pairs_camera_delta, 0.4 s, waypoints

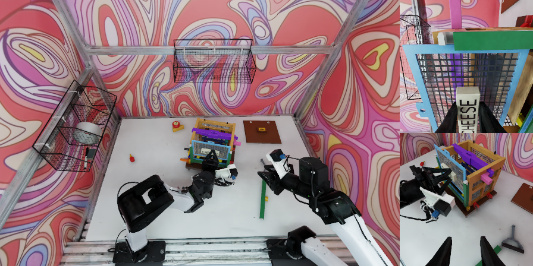R 238 142 715, -55 -18 82, 77 -49 41, 34. L 56 94 851, 20 -75 63, 0 64 77, 24. Camera 905, -1 -63 -77

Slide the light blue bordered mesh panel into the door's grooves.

R: position x=+0 y=+0 z=+1 rotation rx=-0.5 ry=-0.1 rz=-0.2 grip=-1 | L: position x=-1 y=+15 z=+16 rotation rx=-0.7 ry=-0.8 rz=+0.6 grip=-24
